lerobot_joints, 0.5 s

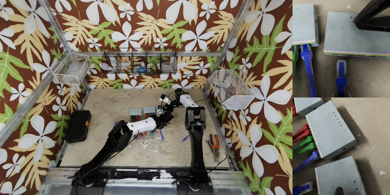R joints 3 144 119 -57 -46 -59, 499 -148 45, 5 73 -69, 92 -30 -26, 0. L joints -54 144 116 -32 -31 -47, 413 -120 32, 66 -5 -75, -2 -100 4, 6. Camera -97 -48 886, 65 4 -76, 4 -100 -2
{"right_j1.pos": 3.0, "right_j2.pos": 144.0, "right_j3.pos": 119.2, "right_j4.pos": -57.0, "right_j5.pos": -45.7, "right_j6.pos": -58.6, "right_grip.pos": 0, "left_j1.pos": -54.2, "left_j2.pos": 144.0, "left_j3.pos": 115.9, "left_j4.pos": -31.5, "left_j5.pos": -31.2, "left_j6.pos": -46.8, "left_grip.pos": 6}

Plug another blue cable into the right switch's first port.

{"right_j1.pos": 3.0, "right_j2.pos": 143.6, "right_j3.pos": 119.0, "right_j4.pos": -56.8, "right_j5.pos": -45.6, "right_j6.pos": -58.5, "right_grip.pos": 0, "left_j1.pos": -53.6, "left_j2.pos": 144.7, "left_j3.pos": 116.4, "left_j4.pos": -33.4, "left_j5.pos": -30.0, "left_j6.pos": -44.8, "left_grip.pos": 0}
